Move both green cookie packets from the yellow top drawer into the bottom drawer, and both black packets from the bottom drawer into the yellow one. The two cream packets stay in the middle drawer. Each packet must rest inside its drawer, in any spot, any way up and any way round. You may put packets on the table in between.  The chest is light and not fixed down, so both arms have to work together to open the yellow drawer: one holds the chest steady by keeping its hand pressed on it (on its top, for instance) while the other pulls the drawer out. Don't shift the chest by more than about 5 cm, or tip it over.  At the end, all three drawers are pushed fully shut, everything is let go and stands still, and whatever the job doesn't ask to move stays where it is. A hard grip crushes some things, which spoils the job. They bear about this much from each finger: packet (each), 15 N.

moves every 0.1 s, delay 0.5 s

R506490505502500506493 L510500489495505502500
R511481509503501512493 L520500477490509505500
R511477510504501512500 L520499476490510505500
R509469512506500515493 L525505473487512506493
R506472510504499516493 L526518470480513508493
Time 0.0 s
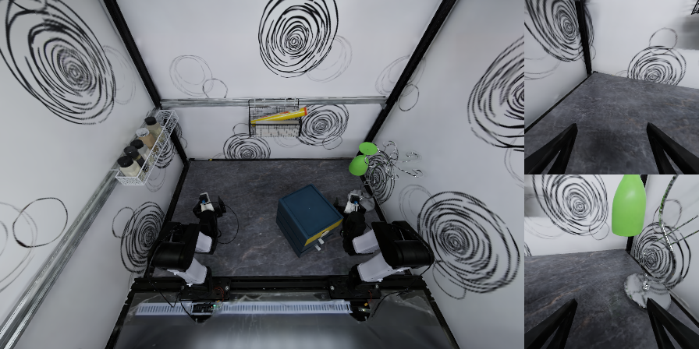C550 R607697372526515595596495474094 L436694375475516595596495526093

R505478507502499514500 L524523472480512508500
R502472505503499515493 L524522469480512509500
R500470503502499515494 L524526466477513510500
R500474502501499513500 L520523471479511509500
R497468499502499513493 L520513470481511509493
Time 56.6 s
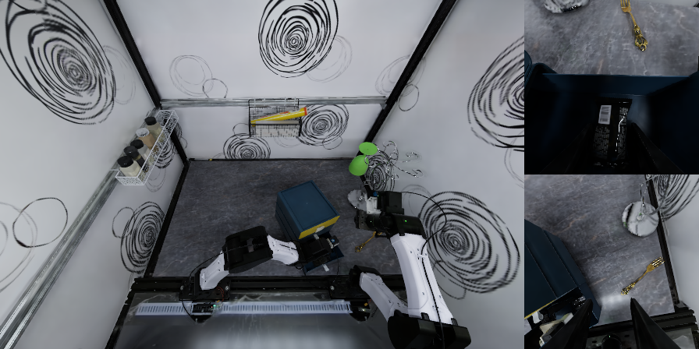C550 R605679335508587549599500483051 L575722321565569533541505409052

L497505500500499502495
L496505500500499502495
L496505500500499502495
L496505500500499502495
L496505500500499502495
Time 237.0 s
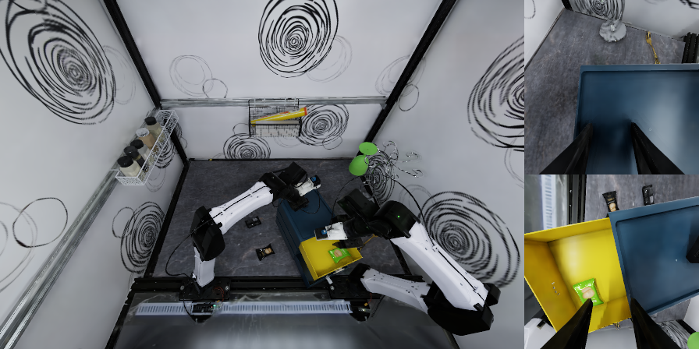C550 R567665316474595519491479597052 L547669355557579523536501407052

R534492527510525501500 L492510498498498505500
R535493525509525501500 L492510498498498505500
R536493523509525501500 L492501499498498505500
R538493522509525500500 L492493499498498505500
R539494519508525500500 L492482499498498505500
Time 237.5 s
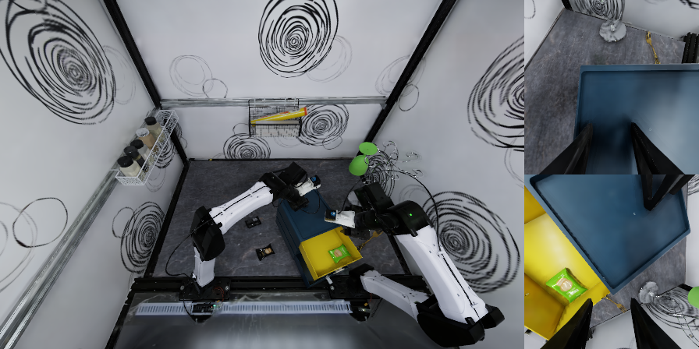C550 R579663326482592534524470592052 L547669355557579523536501407052

R540493518508525500500 L492472498499498504500
R541494515507525500500 L497464486
R541494513507525500500 L503458474501499500500
R529495512506517499500 L506457477503499496500
R516494512506510499500 L514458472504500493500
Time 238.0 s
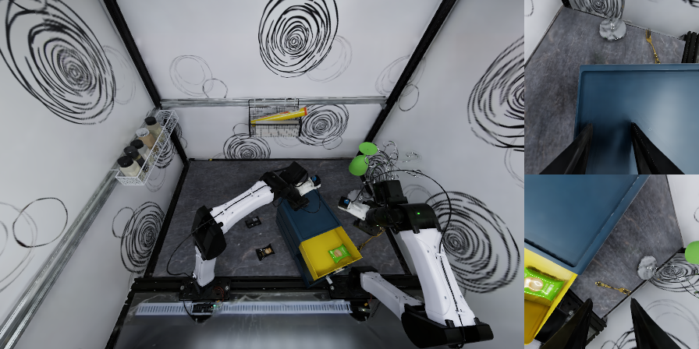C550 R594663331496591542554466577052 L548669355555580521536500407052

R507494511506504499500 L517461471505499491500
R504494510506502499500 L520461469506499489500
R504494510506502499500 L524459465506499488500
R503494510506501498500 L524459464506499487500
R503494509505501499500 L522458465505498487500
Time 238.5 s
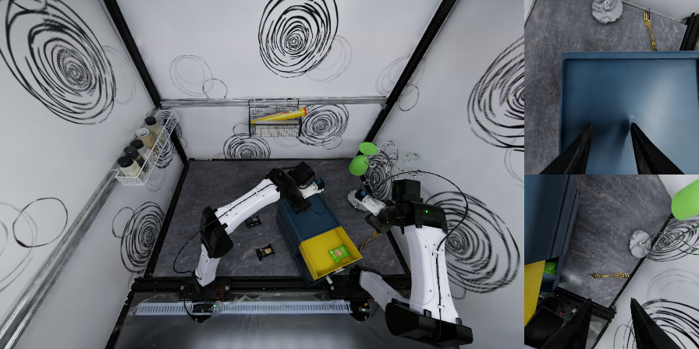C550 R608663331509590543574465557052 L546669348545588516535499406052

R502496506503501499500 L521458463505498487500
R502498503 L521458462504498487500
R500498501 L521458463504498486500
L523458460502499486500
L527459451499501485500
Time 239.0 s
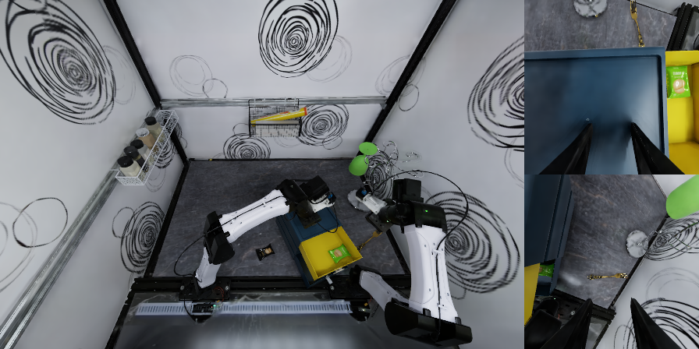C550 R609662333510589545575463555052 L552670333541590514533500406052

L529460446497502485500
L531469449496503485500
L530477457496503486500
L525479476498500486500
L522479483498499486500
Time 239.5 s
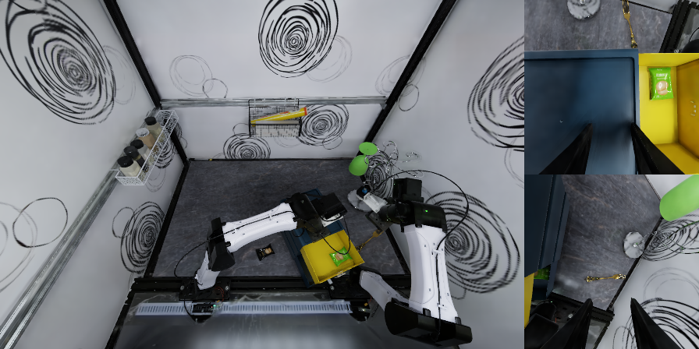C550 R610661334512588547576462553052 L557669322539590520534506406052

L523484485497500486500
L524487483497502486500
L524488483496503486500
L524489483495504487500
L525492483495504487500
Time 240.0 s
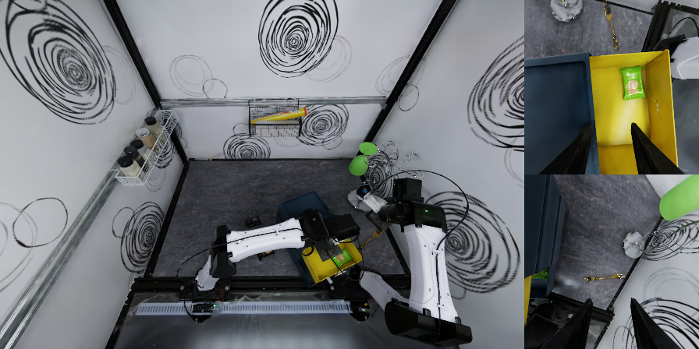C550 R610661334512588547576462553052 L562669308540590518532505405052

L525495483495505488500
L526497483495505488500
L527499483494505489500
L526499482494505489500
L526499482494505489500
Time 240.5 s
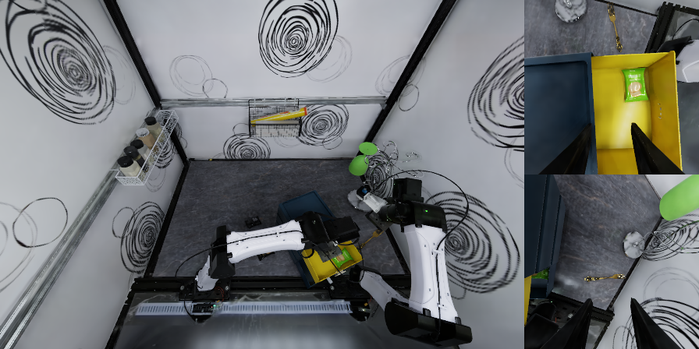C550 R610661334512588547576462553052 L562670309540589521534506406053

L526499482494505490500
L526499482494505490500
L526499482494505490500
L525499482494505490500
L525499482494505490500
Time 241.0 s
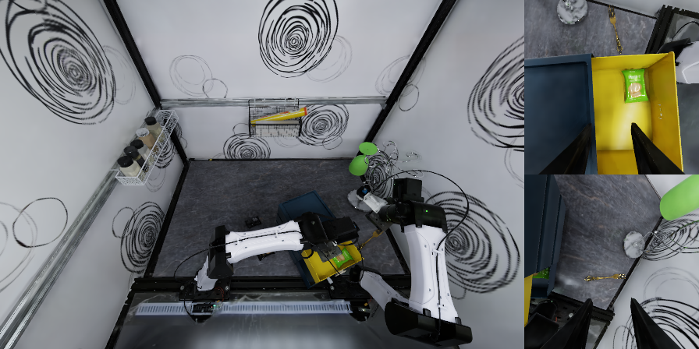C550 R610661334512588547576462553052 L562670309542588521535506406053

L525499482494505490500
L525499482494505491500
L525499482494505491500
L524499482494505491500
L524499482494505491500
L524499482494505491500
L524499482494505491500
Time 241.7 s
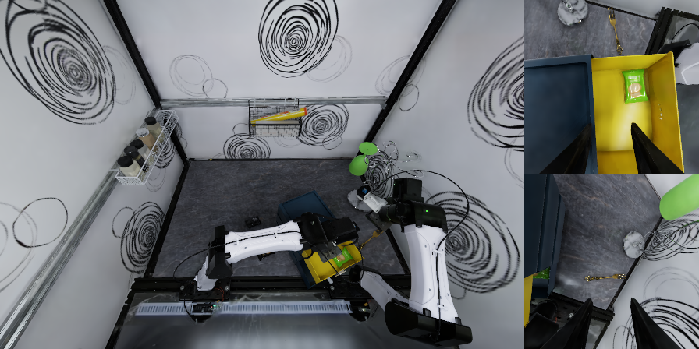C550 R610661334512588547576462553052 L563670309543588521535506406053

L524499482494505491500
L524499482494505491500
L524499482494505491500
L500500500500500500500
hold
L501500498
L503500494497501499500
L503500494497501499500
L503496495497501499500
L503492495498502498500
L504488495498502498500
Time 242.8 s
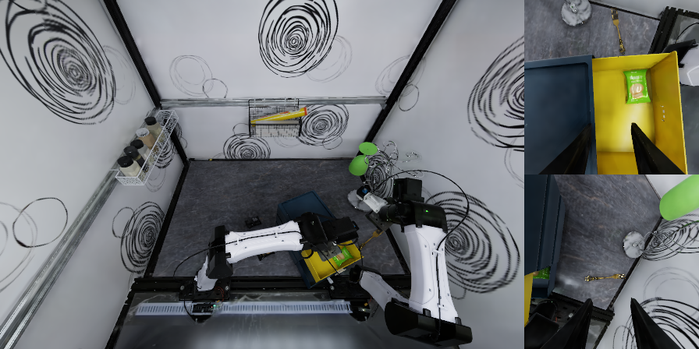C550 R610661334512588547576462553052 L562670310542588524536508407053

L503485495498501498500
L503481496498501497500
L502478496498501496500
L502478496498501495500
L503478496498501494500
L503478496498501494500
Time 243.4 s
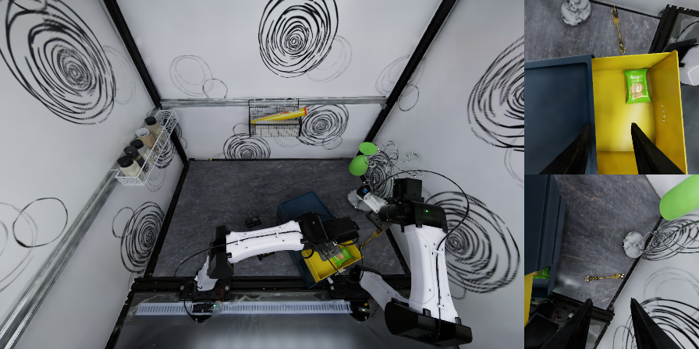C550 R610661334512588547576462553052 L562670310541588524535509407053

L504477496498501493500
L507478491496500494500
L511479487495500494500
L514481485494499495500
L517481482493499493500
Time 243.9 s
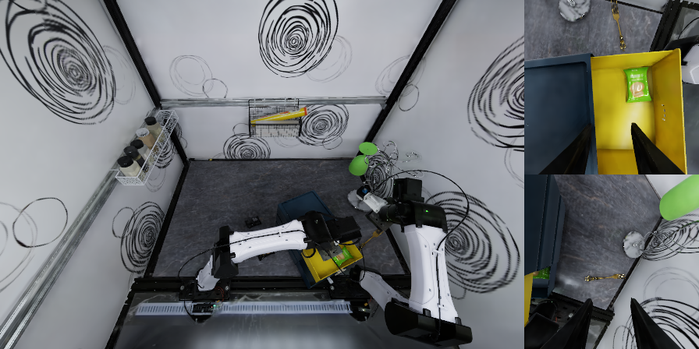C550 R610661334512588547576462553052 L562670310538590523535509407053

L518482480493500492500
L518482480494501491500
L519482478494502490500
L521483477493502490500
L522483476493502490500
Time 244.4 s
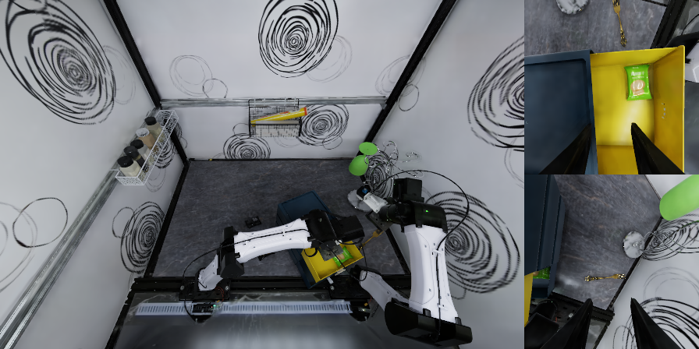C550 R610661334512588547576462553052 L562670310533592522537509407053

L523483475492502490500
L523483476493503489500
L522483478494504489500
L521483479494504488500
L520483481495504488500
